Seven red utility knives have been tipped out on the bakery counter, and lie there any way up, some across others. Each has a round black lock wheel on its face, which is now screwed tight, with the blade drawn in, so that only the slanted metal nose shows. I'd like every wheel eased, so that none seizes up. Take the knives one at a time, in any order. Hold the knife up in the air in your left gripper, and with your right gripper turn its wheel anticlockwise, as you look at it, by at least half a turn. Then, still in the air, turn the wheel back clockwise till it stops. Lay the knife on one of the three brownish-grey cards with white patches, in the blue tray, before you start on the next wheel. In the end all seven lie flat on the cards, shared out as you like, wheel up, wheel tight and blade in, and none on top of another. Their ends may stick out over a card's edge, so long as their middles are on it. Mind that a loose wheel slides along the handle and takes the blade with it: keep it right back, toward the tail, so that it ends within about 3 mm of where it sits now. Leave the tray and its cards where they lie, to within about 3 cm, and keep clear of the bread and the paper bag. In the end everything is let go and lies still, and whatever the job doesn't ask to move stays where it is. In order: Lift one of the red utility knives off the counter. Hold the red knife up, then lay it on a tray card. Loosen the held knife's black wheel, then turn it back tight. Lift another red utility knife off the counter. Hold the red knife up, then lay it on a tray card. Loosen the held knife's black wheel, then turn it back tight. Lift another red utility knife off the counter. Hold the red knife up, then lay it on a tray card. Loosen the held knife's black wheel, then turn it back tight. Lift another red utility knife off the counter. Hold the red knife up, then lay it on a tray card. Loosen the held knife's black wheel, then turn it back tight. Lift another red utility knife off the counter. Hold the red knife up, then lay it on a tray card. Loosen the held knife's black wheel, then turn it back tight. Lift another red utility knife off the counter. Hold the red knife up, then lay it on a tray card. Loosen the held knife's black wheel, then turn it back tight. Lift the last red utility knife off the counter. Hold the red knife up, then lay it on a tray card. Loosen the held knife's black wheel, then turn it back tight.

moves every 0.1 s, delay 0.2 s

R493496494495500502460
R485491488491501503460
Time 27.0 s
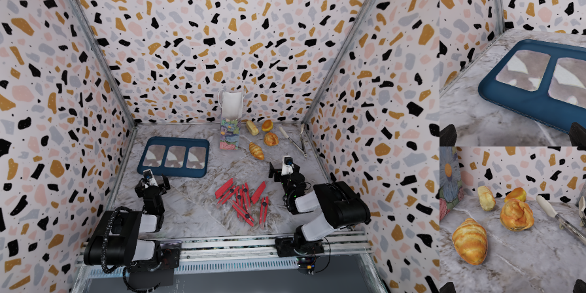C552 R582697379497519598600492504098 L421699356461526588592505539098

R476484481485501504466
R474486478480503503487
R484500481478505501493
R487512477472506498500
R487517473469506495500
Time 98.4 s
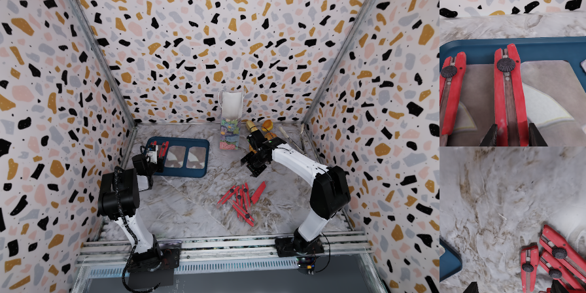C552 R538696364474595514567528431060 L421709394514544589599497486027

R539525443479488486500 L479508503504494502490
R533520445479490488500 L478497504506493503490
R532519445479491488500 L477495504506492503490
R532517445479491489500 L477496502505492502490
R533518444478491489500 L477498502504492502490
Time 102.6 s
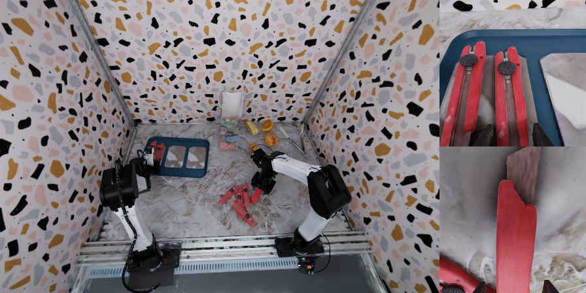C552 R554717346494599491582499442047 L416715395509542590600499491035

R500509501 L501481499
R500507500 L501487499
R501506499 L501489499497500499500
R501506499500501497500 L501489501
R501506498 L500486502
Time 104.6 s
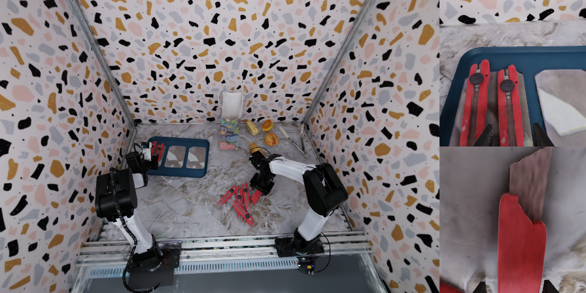C552 R554720346496600492581499441047 L416705395509543590600498491035

R500500500500499500469 L516493481499499496516
R500500500500500500469 L520498475498499495500
R500500500500500500469 L525501470496499494500
L526503467495499493500
R500487500 L526502466495498493500
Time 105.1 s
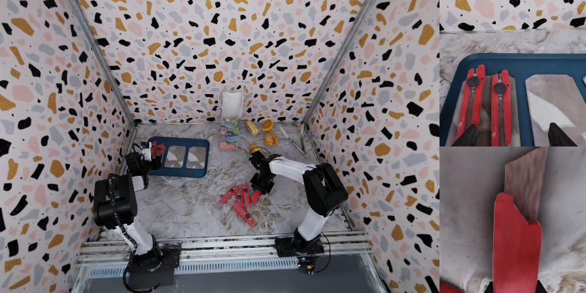C552 R554720346496600492581499441032 L420699390510540591599495491062

R500474500 L526501466495498493500
R489464501 L525503466494498493500
R477456504 L524505466493498494500
R479464503 L516510475493498495500
R479466501 L512514480493497495500
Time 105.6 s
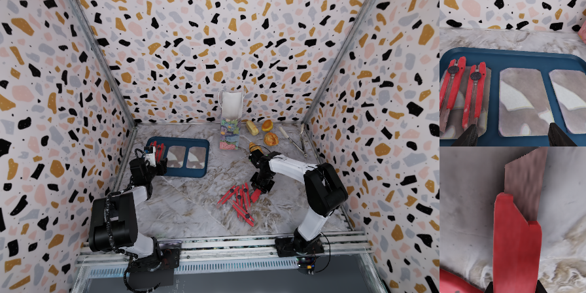C552 R551714347497600491582497442032 L431692378513539591599487491062

R480467499 L509517482492497494500
R473461501 L511517479492497493500
R478471500 L509514483494498495500
R490484497499479501490 L510513482494498493500
R501493495499456501490 L512513480494497491500
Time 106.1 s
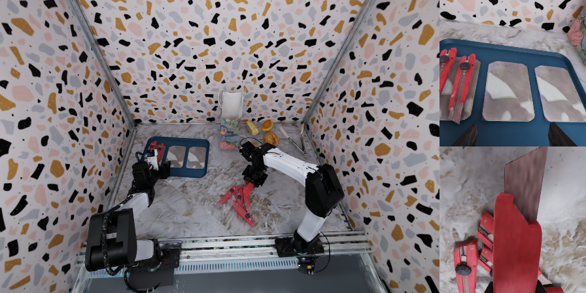C552 R540702349495600495583501444032 L435690373515540590598480493062

R502495497500436503490 L514513478493497488500
R500494500502426506490 L514512479494497486500
R499493502503420507490 L512513481493496485500
R499493503503418508490 L512515481492497484500
R499493503503416508490 L513514481492497484500
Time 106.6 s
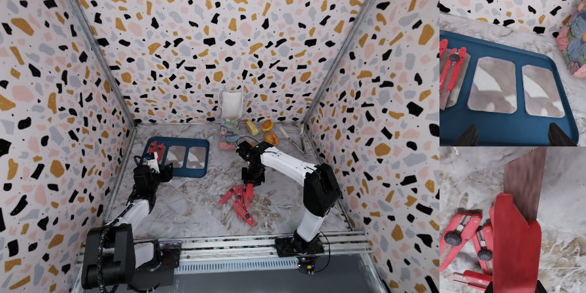C552 R541702347498600491600503507032 L440688367518539590594467496062

R499493503503415508490 L513513481492497484500
R498493503503415508490 L515514481492498483500
R498493503503415508490 L514514481492498483500
R491492504505436511490 L514515481492498483500
R484491505505458515490 L515515481492499484500
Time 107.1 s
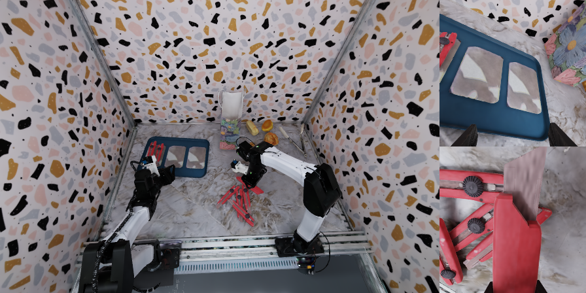C552 R541702348498600491547509588032 L444686362521537590586450500062

R474489507506475521490 L515514481492499484500
R466487506506483526490 L515514481491499484500
R463485506507486529490 L515515481491499483500
R462481507508487531490 L515516481490499483500
R461479508510488532490 L514517481490499484500
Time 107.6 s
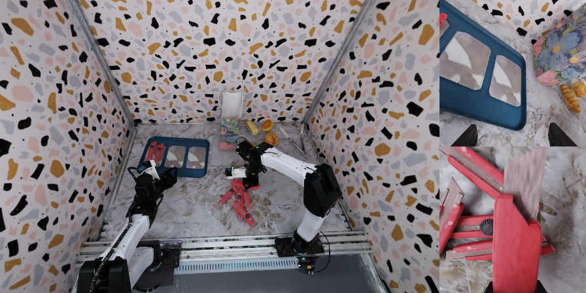C552 R534703349484598492508509599032 L449684357526534590575434503062

R460478509511487532490 L514516482490499484500
R459478510512487532490 L514516482490499484500
R459476511513486532490 L514517482489499484500
R460475511515486532490 L513517482489499484500
R460472511517486532490 L512517482489499485500
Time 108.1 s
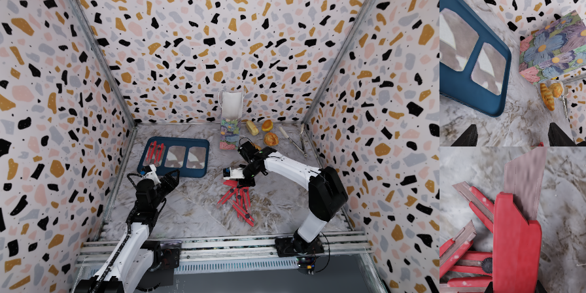C552 R523702350458590495492502600032 L454682352532532589560420507062

R461470512519485532490 L512517482489499485500
R460468512520485531490 L512518483488499485500
R461467512522485531490 L512518483488498485500
R462465511523484530490 L511518483487498486500
R463464510525484529490 L511518483487498486500
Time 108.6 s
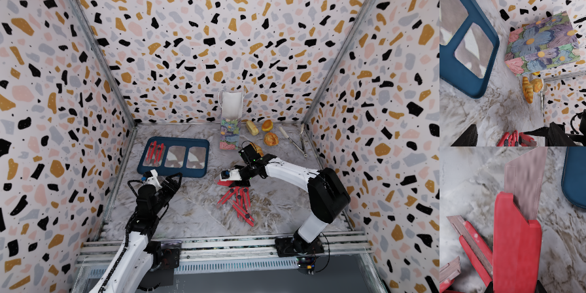C552 R513702352436577499479484596032 L459680346539529588543410511062

R462462510526484529490 L509518484487497486500
R463464508527485528490 L509520485487497487500
R464465507527485527490 L509520485487497487500
R465467507528486526490 L509519486487497487500
R466468508528486525490 L509519486487497487500
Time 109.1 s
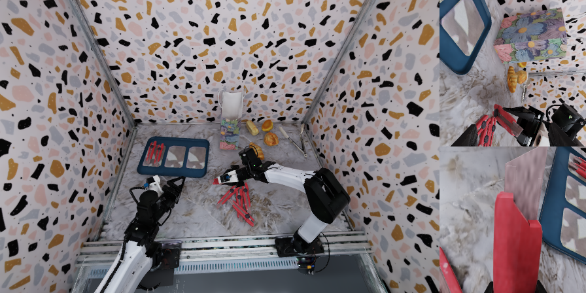C552 R504699354420560505472456586032 L465677339545525585524404515062

R468469507529487525490 L509519486486497487500
R469467507530488525490 L509519486487497488500
R470466505532489524490 L508518487487497488500
R471464505533489524490 L508518488487497488500
R471463505533491524490 L508518488486497488500
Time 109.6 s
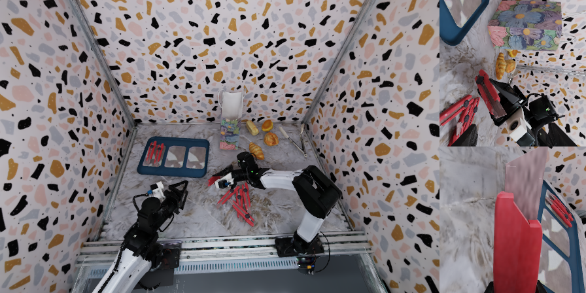C552 R495699355409542508474431568032 L471676333551523583506403523062

R473462505533492524490 L508518488486497489500
R480464503526494520490 L512522505489496493500
R488465501520495516490 L515526522491496497500
R493465501514496513490 L517527533494496500500
R495469500511497511490 L514517529499497500500
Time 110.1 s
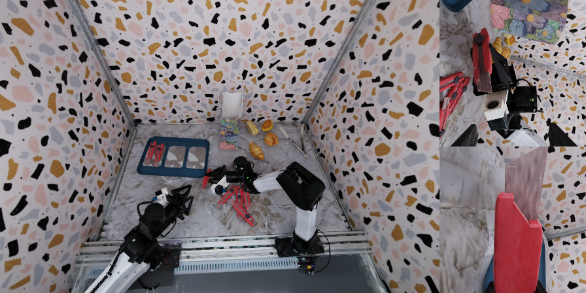C552 R487696357404525510482413546032 L476678330555526580493406535062

R496474499509497509490 L512502525505497497500
R497477499508497508490 L510496522507498496500
R497480499506497507490 L509498520505498497500
R498483499505498505490 L508502517503498498500
R499487500503499504490 L507499513504499499500
